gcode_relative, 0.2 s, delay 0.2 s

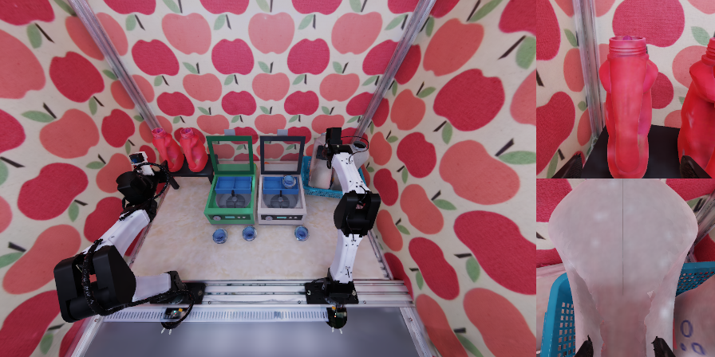R 582 -356 230, 71 -20 -67, -24 -97 3, 42. L 438 427 306, 98 18 -2, 18 -98 0, 68. Camera -52 -55 797, 64 0 -77, 0 -100 0

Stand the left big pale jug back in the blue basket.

T1 G91 G1 X-6.5 Y-1.4 Z-7.7 A-0.2 B-0.4 C0.1 S0.0
